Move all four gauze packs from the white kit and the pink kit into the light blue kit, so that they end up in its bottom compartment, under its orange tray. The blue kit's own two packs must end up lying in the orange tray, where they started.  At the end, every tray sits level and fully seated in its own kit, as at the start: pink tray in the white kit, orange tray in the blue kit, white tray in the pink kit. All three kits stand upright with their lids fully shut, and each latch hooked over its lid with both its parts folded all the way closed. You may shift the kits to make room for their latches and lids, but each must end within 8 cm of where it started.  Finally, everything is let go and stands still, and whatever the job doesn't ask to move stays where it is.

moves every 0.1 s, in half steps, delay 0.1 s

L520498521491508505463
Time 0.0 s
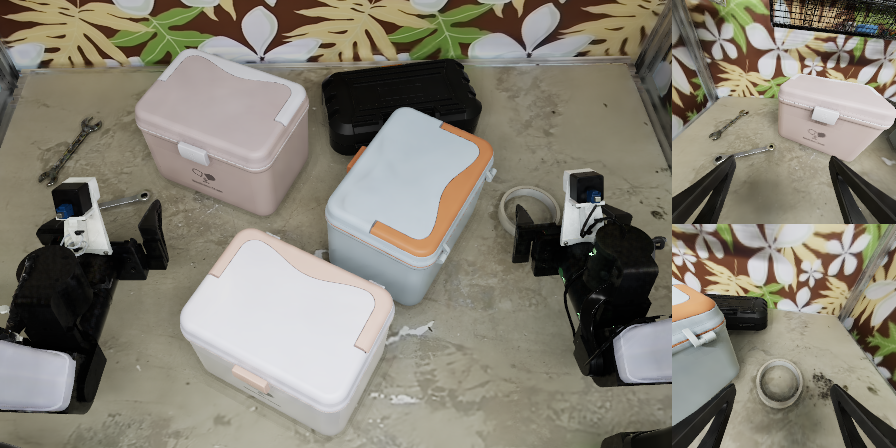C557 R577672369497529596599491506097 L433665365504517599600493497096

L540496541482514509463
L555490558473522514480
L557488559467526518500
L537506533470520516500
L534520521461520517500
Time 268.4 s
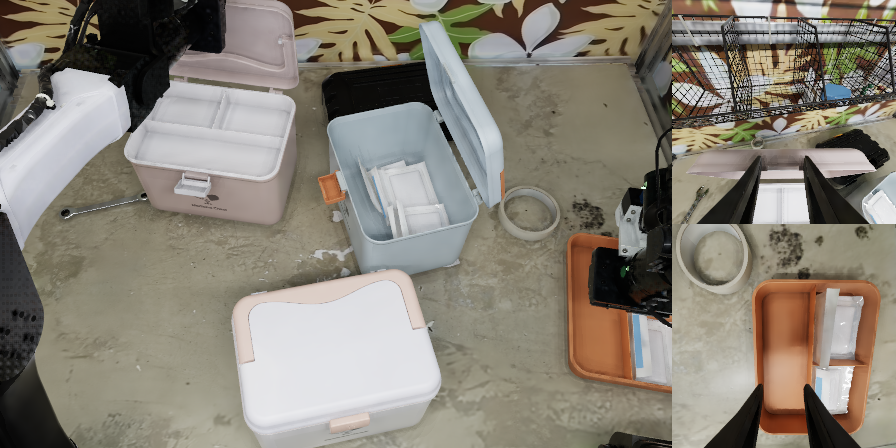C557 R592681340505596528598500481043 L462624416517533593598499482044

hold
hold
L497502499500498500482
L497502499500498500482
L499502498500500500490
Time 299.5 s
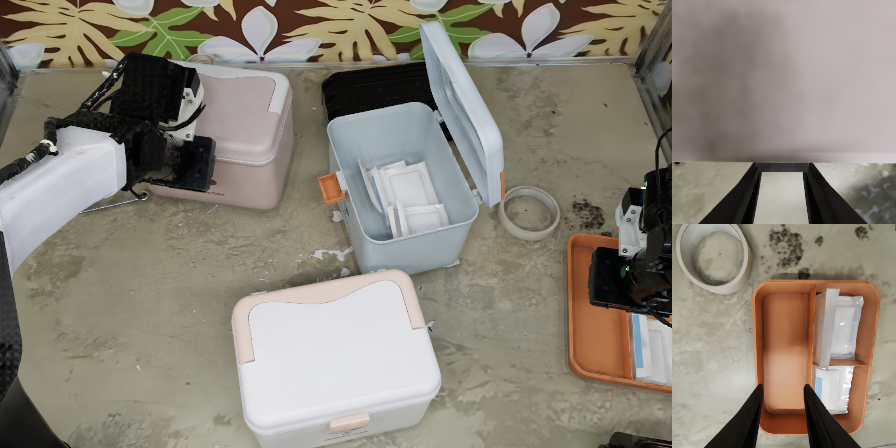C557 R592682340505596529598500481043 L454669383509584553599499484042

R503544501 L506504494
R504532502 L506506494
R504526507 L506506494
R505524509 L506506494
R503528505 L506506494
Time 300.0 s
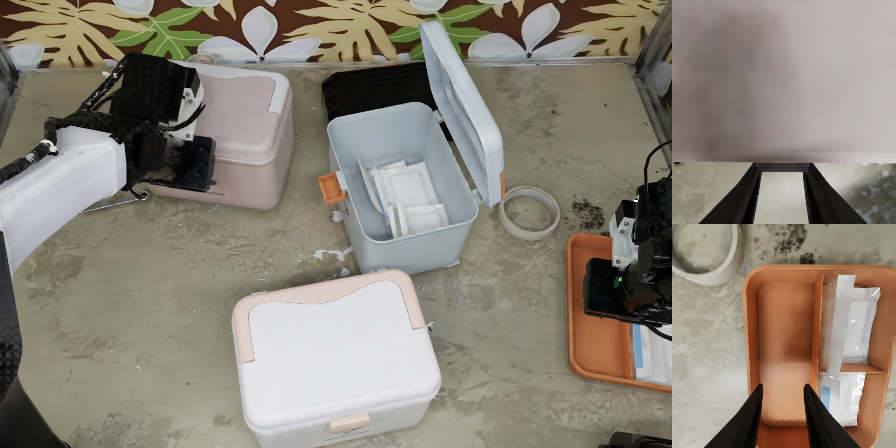C557 R592688340505596528598500481043 L454669383509584553599499484042

R502522503 L506506494
R502520503 L506504494
R503518505 L506506494
R501524502 L506504494
R502526499 L506506494
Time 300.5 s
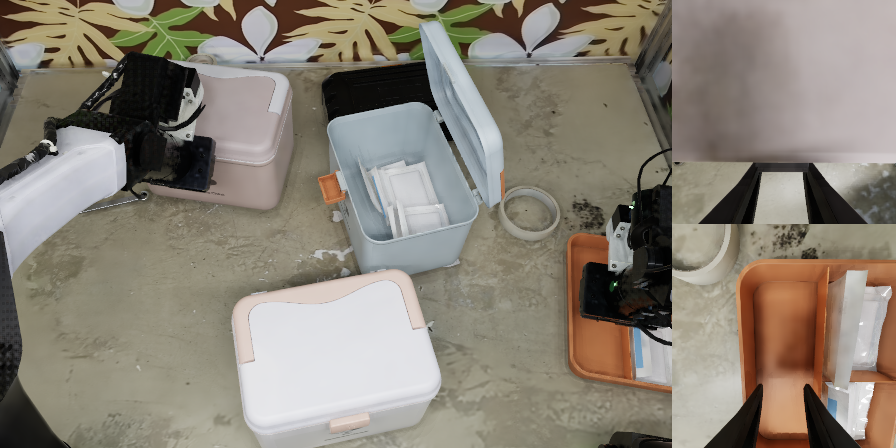C557 R592691340505596528598500481043 L454669383509584553599499484042

R503520501 L506506494
R501514502 L506506494
R502508503 L506504494
R503508501 L506506494
R501508497 L506506494
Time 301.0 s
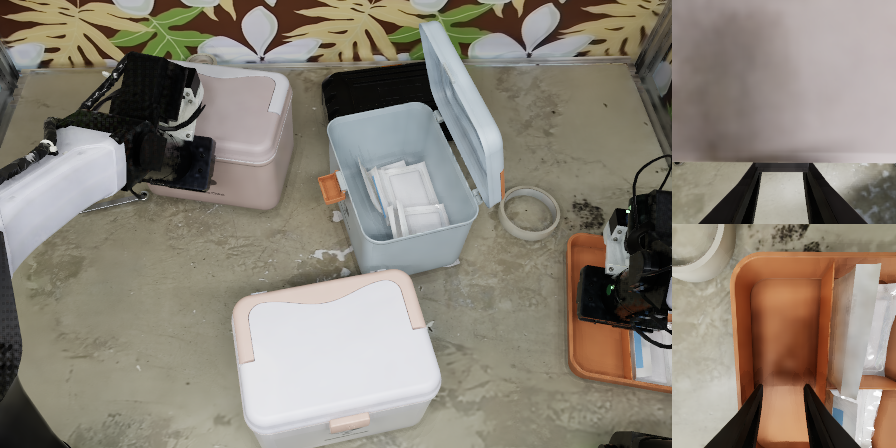C557 R592693340505596529598500481043 L454669383509584553599499484042

R501508497 L506506494
R501508497 L506504494
R502504499 L506506494
L506506494
L506504494
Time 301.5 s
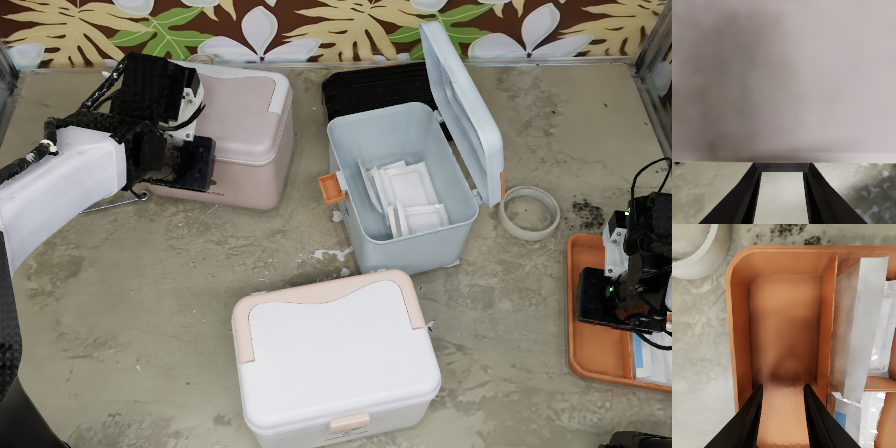C557 R592694340505596528598500481043 L454669383509584553599499484042

L506504494
L506506494
L506504494
L506506494
R499500498500500500540 L506506494
R499500498500500500540 L506506494
R499500498500502500537 L506504494
R499502498498502501537 L506504494
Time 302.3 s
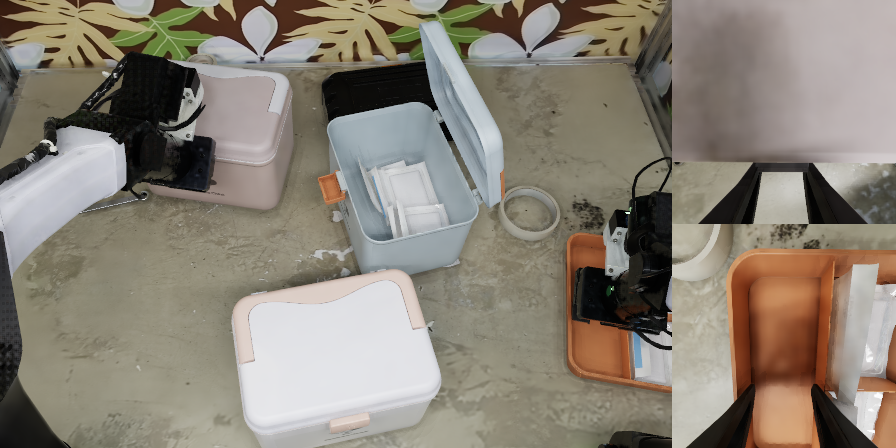C557 R592693340505596529598500481058 L454669383509584553599499484042

R499504498498500501537 L506506494
R499504498498500501537 L506506494
R498504497498500501537 L506506494
R498504497497500499537 L506506494
R498504497497500499537 L506504494
R498504497498502501537 L506506494
R501504497498502501537 L506506494
R501504497498502501537 L506506494
R498504497497500499537 L506504494
R498504497497500499537 L506504494
R498504497498500501537 L506506494
R501504497498502501537 L506506494
R500504496498502501537 L506506494
R498504497497500499537 L506504494
R498488497497500499537 L506506494
R498470497497500499537 L506506494
R501454497497502499537 L506506494
R502442496497502499536 L506506494
R502434499500502500535 L506504494
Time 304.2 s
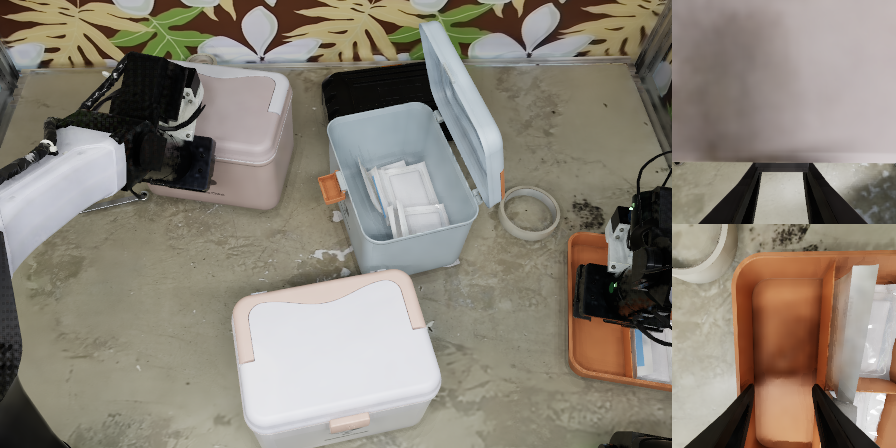C557 R592690340505596527598501481060 L454669383509584553599499484042

R501432502502502499535 L506506494
R500448500502500499535 L506504494
R499466498500500500535 L506506494
R499480498500500500535 L506506494
R499482503502500499535 L506506494
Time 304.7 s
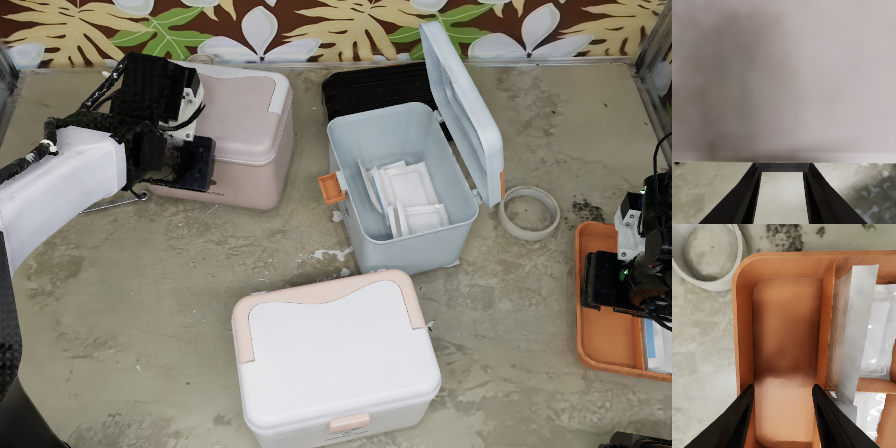C557 R592684339505596526598500481060 L454669383509584553599499484042

R500480507503500498535 L506506494
R501480509504500500535 L506506494
R504480510506502499535 L506504494
R503484508504502500535 L506506494
R500492504502500499535 L506506494
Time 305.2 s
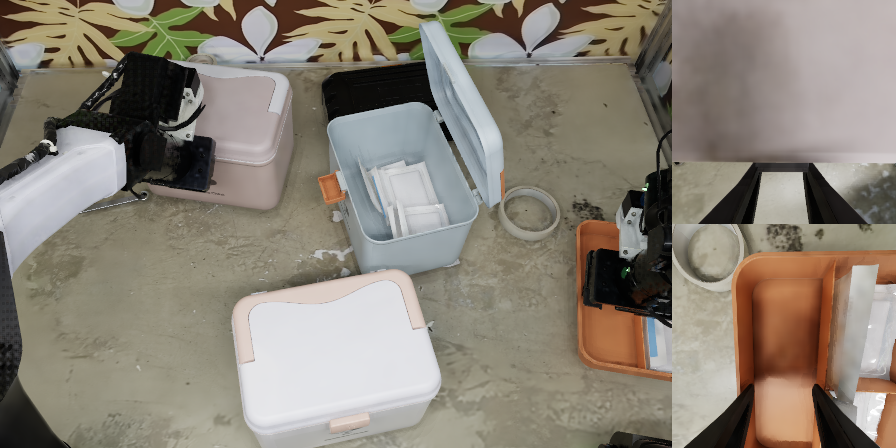C557 R592682340505596528598501481060 L454669383509584553599499484042

R501498502500500500535 L506506494
R502502499500500500535 L506506494
R502502499500500500535 L506506494
R499502498500500500535 L506506494
R484488486500498500535 L506506494
R470472471500496500535 L506506494
R451452455501494502535 L506506494
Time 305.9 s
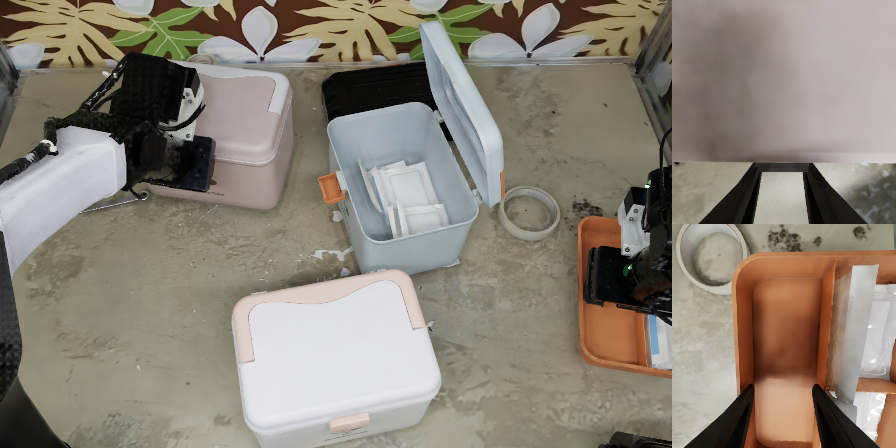C557 R591679339505596529598501482060 L454669383509584553599499484042

R436440443499492503535 L506506494
R428436436498492504535 L506504494
R424438434493494504535 L506506494
R421444433492496503535 L506506494
R421448433490498504535 L506506494
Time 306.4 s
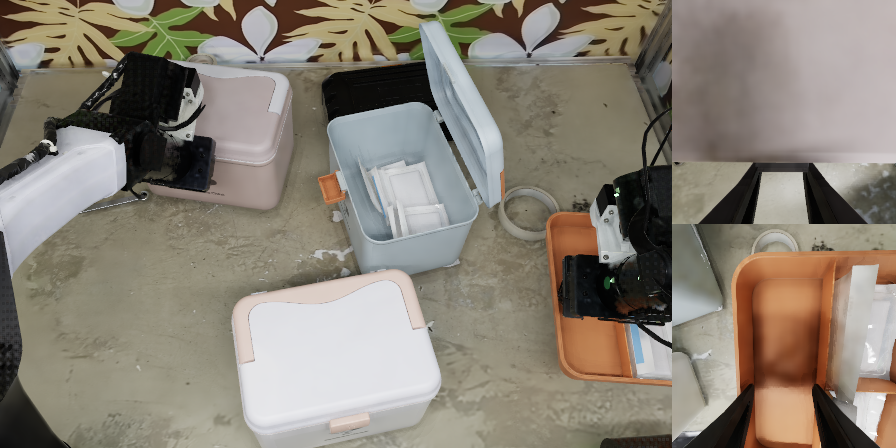C557 R574665330498594533600504496060 L454669383509584553599499484042

R430456440492500503535 L506506494
R440460448493504500535 L506506494
R454468460494508499535 L506506494
R454470467496508498535 L506506494
R450472472496506498535 L506506494
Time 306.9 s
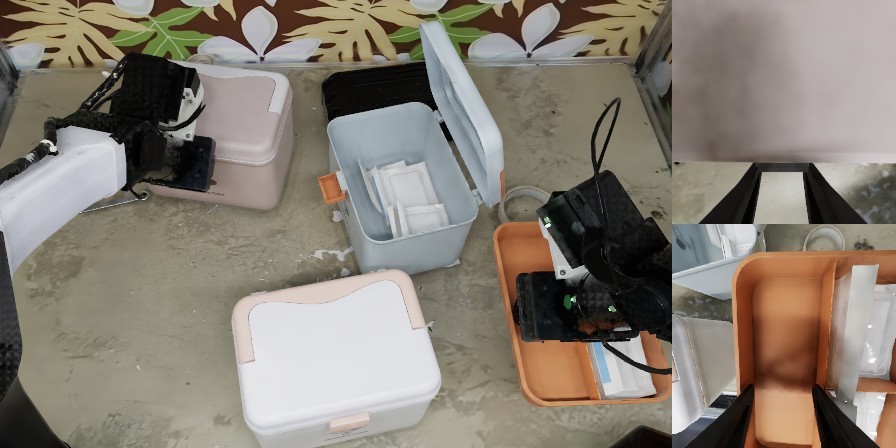C557 R558656320492595531600507505060 L454669383509584553599499484042

R450476477498504497535 L506506494
R448474480499504498535 L506504494
R445472483501504497535 L506504494
R447474486501504497535 L506506494
R440474490503504498535 L506506494
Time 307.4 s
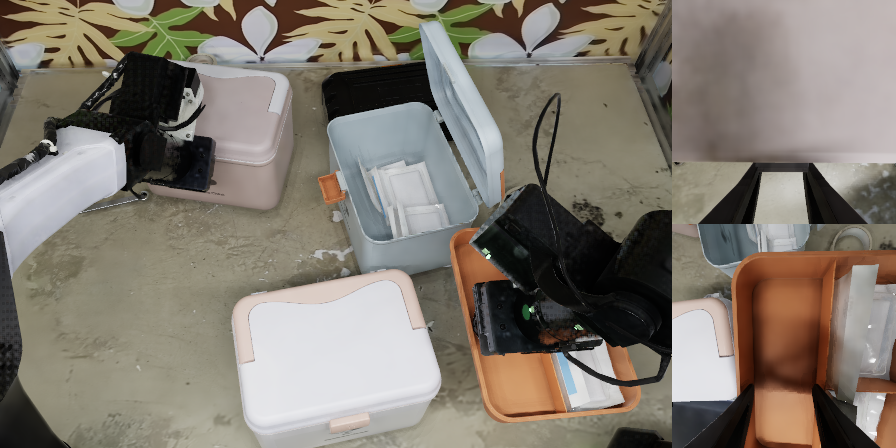C557 R544649315488595529599509512060 L454669383509584553599499484042

R438476491503502498535 L506506494
R440478495503502498535 L506504494
R436480502503500498535 L506506494
R434480508503500498535 L506506494
R436484511503498498535 L506506494
